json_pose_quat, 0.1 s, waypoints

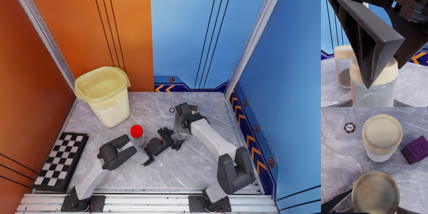R 331 -202 108, 52 -9 -85, -16 -99 1, 70. L 345 -182 42, 60 -80 6, -80 -60 0, 70. Camera -126 -67 881, 64 0 -77, 0 -100 0
{"right": {"position": [0.331, -0.202, 0.108], "rotation": [0.025, 0.959, -0.075, 0.273], "gripper": 0.070}, "left": {"position": [0.345, -0.182, 0.042], "rotation": [0.326, 0.613, -0.304, 0.652], "gripper": 0.070}}

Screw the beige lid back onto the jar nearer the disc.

{"right": {"gripper": 0.061}, "left": {"position": [0.344, -0.181, 0.035], "rotation": [0.323, 0.620, -0.307, 0.646], "gripper": 0.061}}
